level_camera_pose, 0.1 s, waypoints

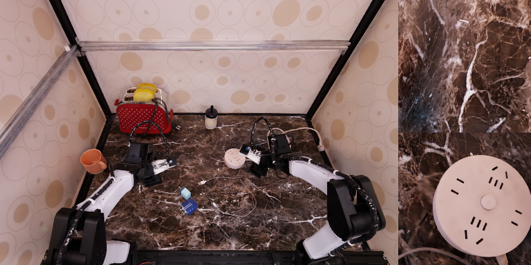R 224 798 495, -47 76 44, 41 -25 88, 75. L -172 783 454, 23 82 53, 29 46 -84, 82. Camera 885, 0 77 64, 100 -1 0
R556699374453576544541475588075 L457696364523582553529546416082

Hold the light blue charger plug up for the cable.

R545702370448583520513484598060 L465698358522592531492533406072
